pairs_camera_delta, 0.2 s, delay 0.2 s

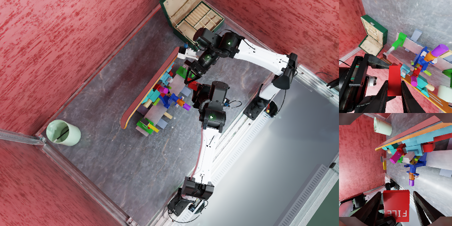R 83 -142 1100, -60 66 46, 32 -33 89, 64. L 116 -102 1084, -25 -52 82, -37 83 42, 23. Camera 1323, 0 -20 -98

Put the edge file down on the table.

R: position x=+20 y=-22 z=-13 rotation rx=-0.6 ry=+0.2 rz=+0.8 grip=+1 | L: position x=-3 y=+1 z=-2 rotation rx=+0.3 ry=+0.4 rz=-0.3 grip=-23
